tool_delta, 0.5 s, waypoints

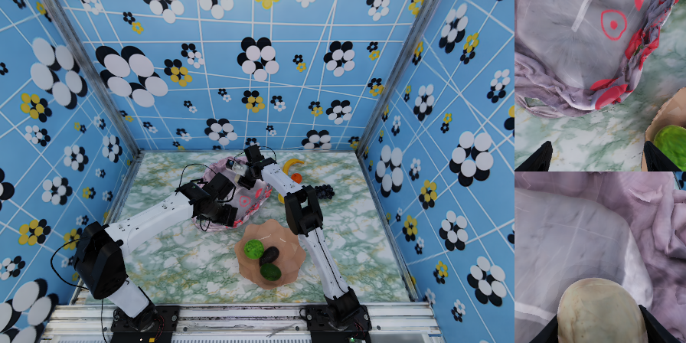R -64 857 666, -43 81 40, 35 -26 90, 63. L -128 755 411, 12 95 30, 97 -5 -25, 85. Camera 888, 0 77 64, 100 0 0

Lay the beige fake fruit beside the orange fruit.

R519508457501500499459 L547442502500497513501
